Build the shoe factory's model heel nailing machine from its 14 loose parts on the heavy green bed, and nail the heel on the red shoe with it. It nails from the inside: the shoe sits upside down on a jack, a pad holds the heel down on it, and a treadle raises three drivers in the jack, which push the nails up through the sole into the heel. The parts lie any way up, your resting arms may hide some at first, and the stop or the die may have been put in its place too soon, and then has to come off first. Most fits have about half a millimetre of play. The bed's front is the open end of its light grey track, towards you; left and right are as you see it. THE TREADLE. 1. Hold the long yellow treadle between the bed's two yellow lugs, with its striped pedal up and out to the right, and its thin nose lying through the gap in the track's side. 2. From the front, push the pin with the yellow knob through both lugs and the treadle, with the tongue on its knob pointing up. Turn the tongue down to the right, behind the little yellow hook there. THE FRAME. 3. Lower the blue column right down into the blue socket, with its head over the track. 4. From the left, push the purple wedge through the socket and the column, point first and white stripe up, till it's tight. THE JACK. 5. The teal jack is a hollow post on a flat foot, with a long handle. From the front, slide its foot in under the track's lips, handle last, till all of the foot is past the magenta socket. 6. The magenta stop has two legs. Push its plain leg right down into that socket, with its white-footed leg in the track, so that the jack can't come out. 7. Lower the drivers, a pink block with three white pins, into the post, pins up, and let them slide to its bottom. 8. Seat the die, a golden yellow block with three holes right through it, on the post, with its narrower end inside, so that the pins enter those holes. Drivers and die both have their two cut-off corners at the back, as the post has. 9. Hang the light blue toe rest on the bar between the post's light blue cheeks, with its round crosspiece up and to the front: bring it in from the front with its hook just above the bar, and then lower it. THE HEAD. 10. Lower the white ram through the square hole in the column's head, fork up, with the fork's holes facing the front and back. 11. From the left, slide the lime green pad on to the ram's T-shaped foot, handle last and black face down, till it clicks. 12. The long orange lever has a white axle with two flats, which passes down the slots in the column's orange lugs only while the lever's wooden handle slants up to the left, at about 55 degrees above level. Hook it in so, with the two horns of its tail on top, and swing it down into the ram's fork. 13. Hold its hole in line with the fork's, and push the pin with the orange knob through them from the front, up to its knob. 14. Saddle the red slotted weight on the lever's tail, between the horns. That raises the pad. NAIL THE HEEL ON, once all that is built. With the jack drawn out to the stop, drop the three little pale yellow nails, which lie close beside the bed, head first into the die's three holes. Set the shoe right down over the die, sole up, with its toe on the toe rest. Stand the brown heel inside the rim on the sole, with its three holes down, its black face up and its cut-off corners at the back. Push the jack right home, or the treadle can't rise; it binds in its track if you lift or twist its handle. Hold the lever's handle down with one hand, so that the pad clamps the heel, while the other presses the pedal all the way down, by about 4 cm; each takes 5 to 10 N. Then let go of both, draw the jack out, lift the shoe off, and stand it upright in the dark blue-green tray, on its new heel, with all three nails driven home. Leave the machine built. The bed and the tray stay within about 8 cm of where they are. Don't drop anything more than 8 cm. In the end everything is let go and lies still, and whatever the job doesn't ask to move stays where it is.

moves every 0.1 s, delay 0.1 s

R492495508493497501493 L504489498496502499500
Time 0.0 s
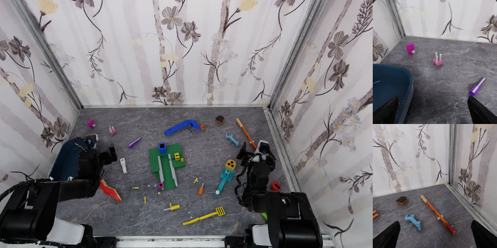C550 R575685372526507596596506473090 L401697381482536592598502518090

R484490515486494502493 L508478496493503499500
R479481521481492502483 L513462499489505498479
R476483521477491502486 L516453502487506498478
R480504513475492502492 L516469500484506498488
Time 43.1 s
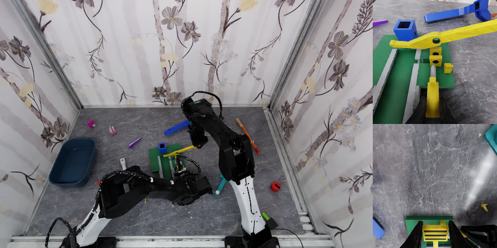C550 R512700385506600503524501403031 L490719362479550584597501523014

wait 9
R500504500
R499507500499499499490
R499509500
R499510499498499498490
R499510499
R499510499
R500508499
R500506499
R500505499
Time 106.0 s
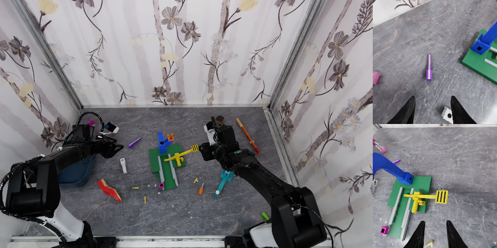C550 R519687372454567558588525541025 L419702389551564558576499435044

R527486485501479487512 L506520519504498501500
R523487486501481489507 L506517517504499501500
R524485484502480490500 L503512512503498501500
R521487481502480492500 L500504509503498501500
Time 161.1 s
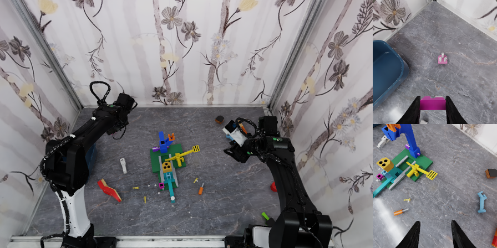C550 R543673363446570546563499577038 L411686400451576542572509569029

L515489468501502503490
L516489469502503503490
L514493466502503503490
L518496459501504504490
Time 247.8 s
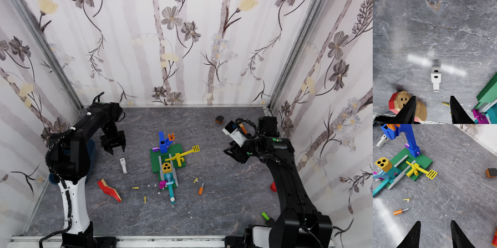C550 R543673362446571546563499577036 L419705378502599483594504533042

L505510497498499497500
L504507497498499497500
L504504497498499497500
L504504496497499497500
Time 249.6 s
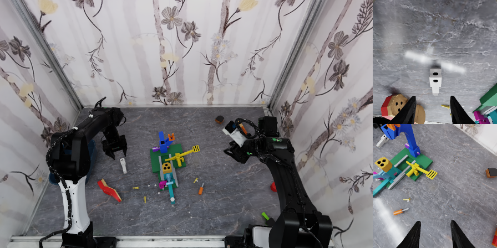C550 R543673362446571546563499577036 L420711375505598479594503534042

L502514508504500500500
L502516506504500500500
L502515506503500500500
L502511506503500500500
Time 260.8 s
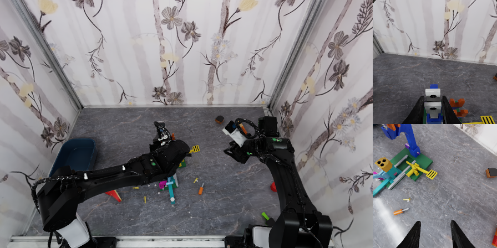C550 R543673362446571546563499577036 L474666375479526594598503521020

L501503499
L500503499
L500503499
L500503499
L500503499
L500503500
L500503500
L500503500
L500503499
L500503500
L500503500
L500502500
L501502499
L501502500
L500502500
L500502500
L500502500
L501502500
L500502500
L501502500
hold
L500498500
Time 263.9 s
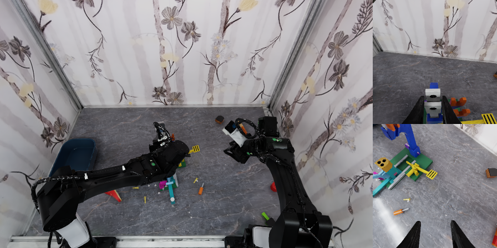C550 R543673362446571546563499577036 L473668375480527594598503520020

L501511500498500503490
L501513499498500504490
L501514499498500504490
L500515499498500503490
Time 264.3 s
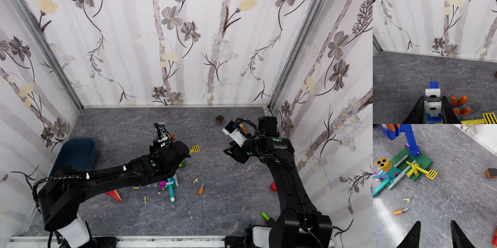C550 R543673362446571546563499577036 L473670375480528594598504520020

L500516499499500503490
L500517499
L500518499499500503490
L500517499499501503490
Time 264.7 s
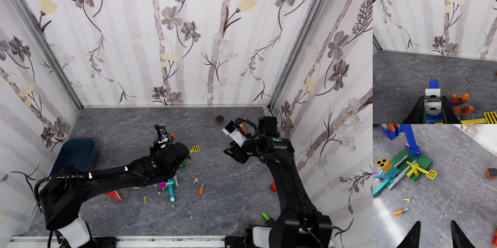C550 R543673362446571546563499577036 L473672375480528594598504520020

L500516499499501503490
L500516499498500503490
L500516499498500504490
L500516499498500504490
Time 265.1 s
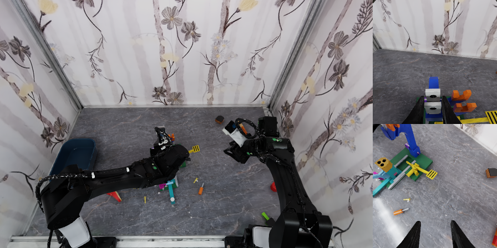C550 R543673362446571546563499577036 L473675375480528594598503520020

L500517499499500503490
L500518499499500503490
L500518499498500503490
L500515499498500503490
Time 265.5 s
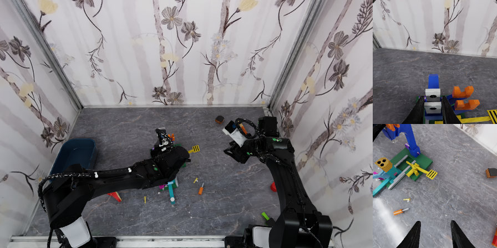C550 R543673362446571546563499577036 L473677375480528594598504520020

L500513498498501503490
L500513499498501503490
L500513499498501503490
L500513498498501504490
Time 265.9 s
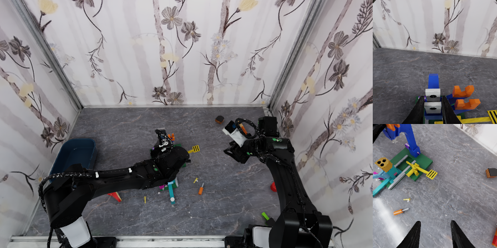C550 R543673362446571546563499577036 L473677375480527594598503520020

L500513498498501504490
L500512499497501504490
L500512499497501504490
L500512499497501503490
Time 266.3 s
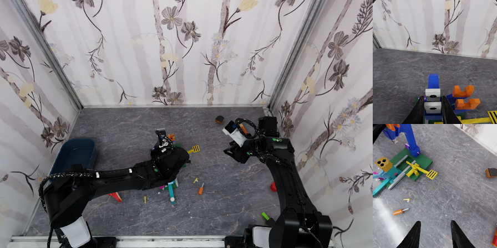C550 R543673362446571546563499577036 L473677375479526594598503521020

L500512499497501503490
L500503500499500501490
L500494501501499499490
L500495500501499499514
L500495501501499499509
L500495501501499499508
L500491501502499497500
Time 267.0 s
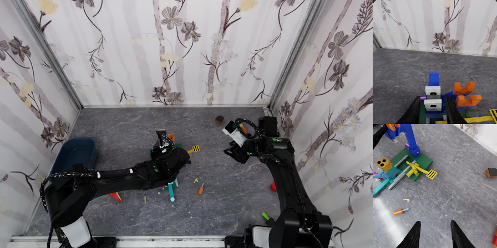C550 R543673362446571546563499577036 L473679375479527594598505520029

L501489501503499496500
L501489502503499496500
L501489501503499496500
R508505490496505500500 L502485493502499497500
R516510480492511500500 L504480484501500498500
R523515473488516500500 L506468478500501497500
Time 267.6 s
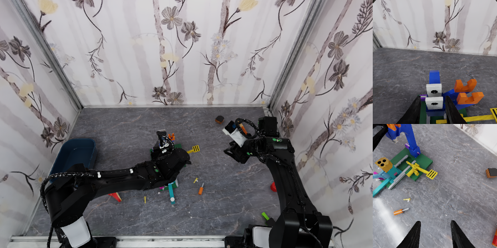C550 R543674361446571546564499577036 L473679374479528594598506520029

R528519471486520500500 L507454476499501495500
R523518478487516500500 L502454484500499494500
R523521479485518500505 L495458494494500491500
R525522478484519500505 L490467502488502490500
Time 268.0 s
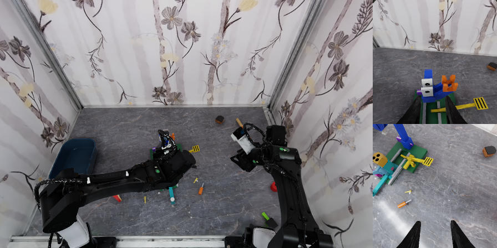C550 R550676354453575547575506565037 L478670368483531594599502517029

R528524474482522500500 L490474506483504487500
R529524472481524499500 L488477509481505485500
R528524472481524500500 L487483507479506484500
R528524472481524500500 L489488504478507484500
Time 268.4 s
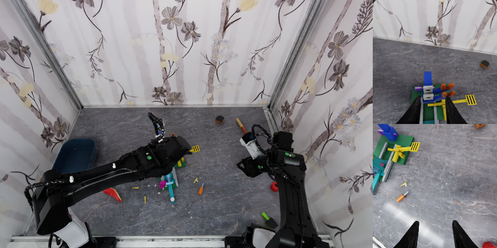C550 R557681348462581545587515547041 L476664370490547588599493514029

R527524471481525500500 L491489501479507483500
R525523471480525500500 L493488499479507482500
R524521470480524501505 L493486497480508481500
R524521469480525501505 L494483496481508479500
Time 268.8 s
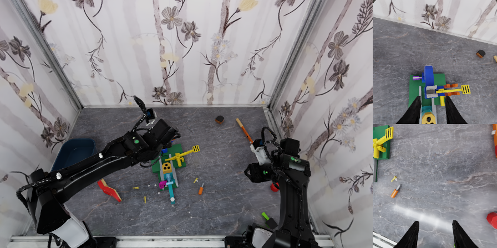C550 R564686341471587540595521523042 L472663373502566575598483513029

R523521468480525501500 L494481493482508478500
R520521467480524502500 L496479492483507478500
R519518467480524502500 L498476490484508477500
R519518467480524502500 L499474490485508476500
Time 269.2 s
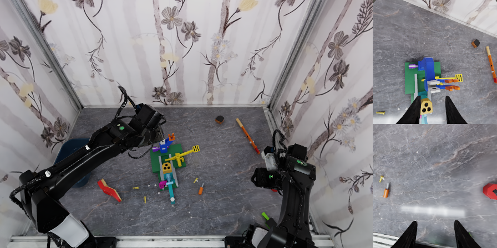C550 R571690334478592533597524496045 L469663373517579559594469514029

R517518466480524502500 L498472489486508475500
R516518465479524502500 L499469488487508475500
R515517465479524503500 L499465487488508474500
R515516465479524503500 L500462487489508473500
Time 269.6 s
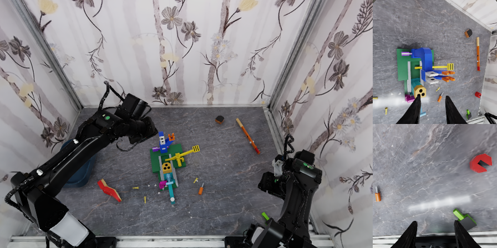C550 R576693326484596524592523470045 L466660372535583544587453518029

R514515465478524503500 L499460486490508472500
R512514465478523503500 L499459486490508472500
R512513465478523504500 L499456486492508471500
R512511465478523503500 L499454486493509471500
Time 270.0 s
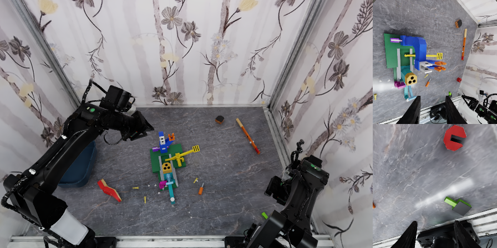C550 R581696320486598512582519446045 L463655370555578531575438524029

R513511466478523504500 L498454487493509470500
R513510468479523503500 L496453487494509470500
R515511471479522503500 L495457490495508471500
R515511476481519503500 L496463492496508473500
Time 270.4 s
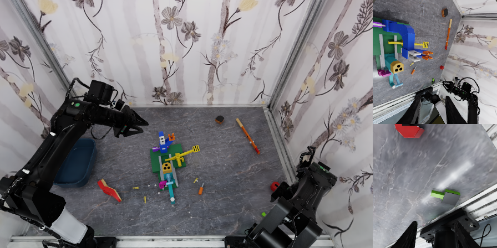C550 R586699313483599499566511426045 L460647369573565522558424530029

R513509480484515502500 L498468493497507477500
R509510485488510501500 L501475493499507483500
R505509489492505500500 L503481494501505488500
R502510491494503500500 L503485496502504492500
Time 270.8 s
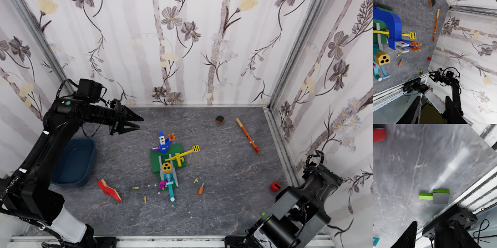C550 R589703310480598491554504416045 L459641368584552516545417532029

R500511490494502501500 L502488498502503494500
R498513489494502501500 L501489499503503495500
R497513488493501502500 L501490499503502495500
R497513489494501502500 L500491500503502496500
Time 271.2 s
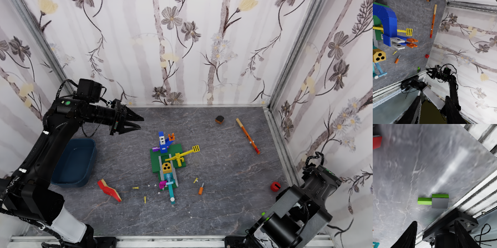C550 R590705310481598491553503415045 L459640367586549514543416532029

R497510489494501502500 L500493500503501497500
R497507489494501502500 L500495499
R497504489494501502500 L500497499
R496504489494501502500 L500498499
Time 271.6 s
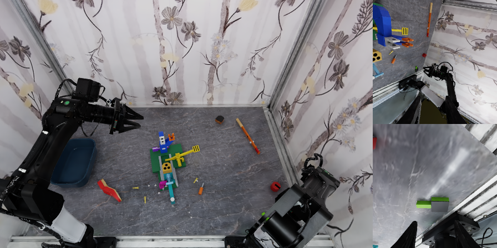C550 R590707310481598491553503415045 L460638368588546514540414530029

R496504489494500502500
R496504489494500502500
R496503490494500502500
R497501492496500502500
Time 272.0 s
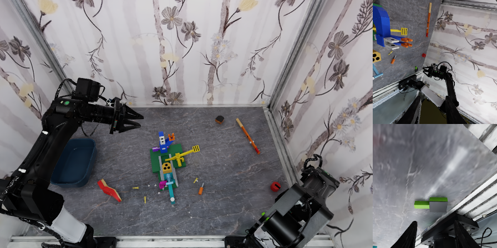C550 R590708309481598489553501415045 L460638368588546514540413530029

R497500495497500501500
R496499496
R496499498
R498499499
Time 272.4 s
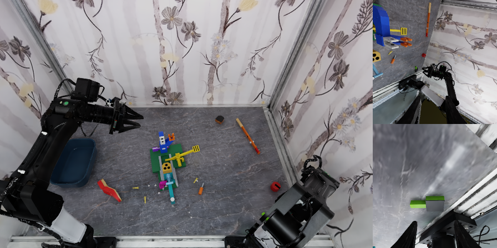C550 R590708307480597486552499415045 L460638367588545515540413529029

hold
hold
hold
R499509500501500502500
R499518500500501503500
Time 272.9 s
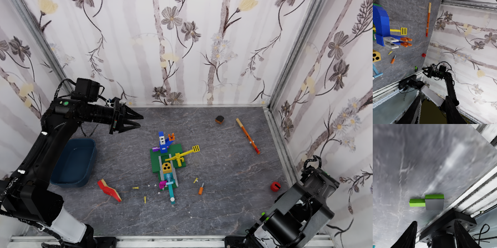C550 R589708307479597486552498415045 L460638367588545515540413529029

R498525500500500503500
R501525503
R504521505503500499500
R505517506504500498500
